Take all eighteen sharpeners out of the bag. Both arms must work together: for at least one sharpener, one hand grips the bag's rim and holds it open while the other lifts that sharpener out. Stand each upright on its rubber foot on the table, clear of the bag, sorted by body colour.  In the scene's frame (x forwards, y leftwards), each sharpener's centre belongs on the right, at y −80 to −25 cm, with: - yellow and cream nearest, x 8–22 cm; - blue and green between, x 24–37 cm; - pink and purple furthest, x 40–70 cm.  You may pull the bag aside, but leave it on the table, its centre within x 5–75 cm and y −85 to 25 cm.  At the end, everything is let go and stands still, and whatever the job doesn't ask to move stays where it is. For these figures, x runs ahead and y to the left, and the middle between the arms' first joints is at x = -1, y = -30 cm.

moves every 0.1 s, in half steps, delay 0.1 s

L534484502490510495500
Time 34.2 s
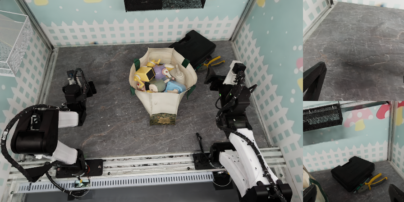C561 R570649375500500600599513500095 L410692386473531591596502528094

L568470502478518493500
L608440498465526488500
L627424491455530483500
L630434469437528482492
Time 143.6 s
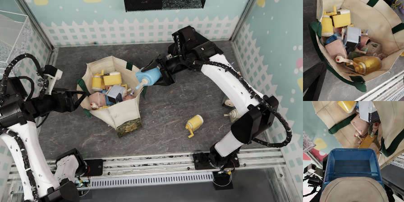C561 R494641358414550491548576456058 L432644341553551568584462462094

R484388503506508534490 L538460542565534522500
R480370503506508542490 L544452545571536524500
R482392501504504534490 L551448549577538524500
R488420499505500524490 L553444551579538524500
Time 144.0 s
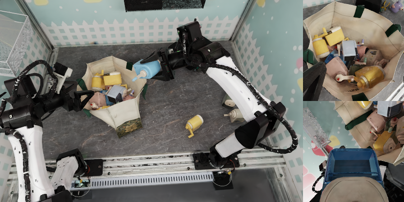C561 R493629358408539497536581454058 L439642346563539568577481439094

R492450500505498514490 L553440555583536523500
R494466500505496510490 L553436555585534521500
R496472500506496508490 L553438555587532519500
R496472500506496508490 L553438551589530517500
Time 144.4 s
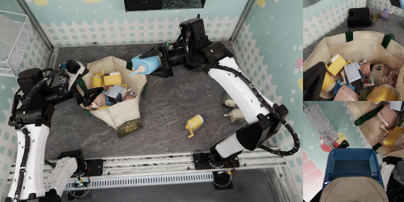C561 R492624358406534498531583454058 L449637353575523563562511422094

R496476500506498506490 L554438541591530515496
R498484502504498504490 L552440531591530513500
R498494502 L555440517596530511500
L556444509596528509500
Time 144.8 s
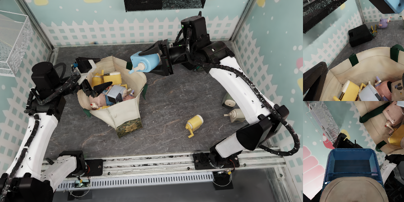C561 R492621358405531498528585456058 L458634360584508553546541421091

R500506504 L556452501592526507500
R500506504 L556456497588524507500
R500506504 L562458495578518504500
R500506504 L570462496570514502500
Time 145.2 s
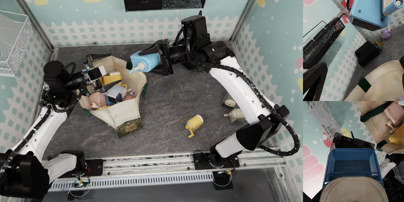C561 R492620358405530497528585457058 L469631361592494538531570435091

R500506504 L546468499550506499500
R500506504 L520470505534498496500
R498506502 L497468510522492495500
R498506502 L495470510514490495500
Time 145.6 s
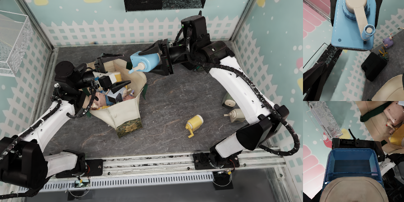C561 R492621358405530497528585456058 L477630359596489526523583449091

L495476512508490496500
L495478512506490496500
L495480512506492496500
L496482508504494496500
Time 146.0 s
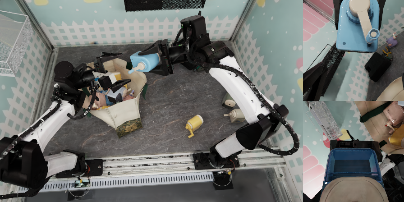C561 R492621358405530497529585456058 L477629359595488528525584452091

L498488504
L500494502
hold
hold
